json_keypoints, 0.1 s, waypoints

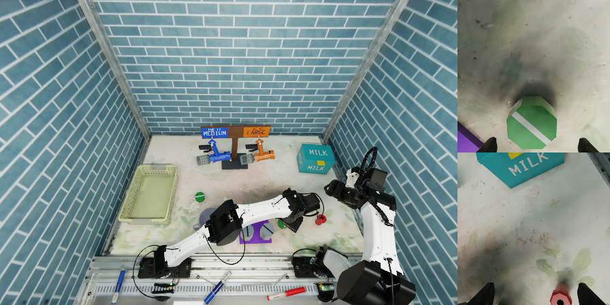R 246 -384 182, 58 2 -82, -38 -88 -29, 72. L 174 -199 49, 13 -14 -98, -64 -77 2, 66. Camera -128 61 883, 64 -1 -77, 0 -100 1
{"right": {"points": [177.2, -386.1, 280.4, 263.9, -343.8, 195.4, 228.7, -424.6, 169.1]}, "left": {"points": [158.5, -182.4, 167.0, 146.6, -232.2, 50.2, 202.2, -165.9, 48.3]}}

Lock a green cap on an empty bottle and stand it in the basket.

{"right": {"points": [176.8, -385.7, 280.0, 263.3, -343.2, 195.0, 228.8, -424.5, 169.0]}, "left": {"points": [164.2, -184.2, 142.8, 152.3, -232.1, 25.0, 207.9, -165.2, 24.4]}}
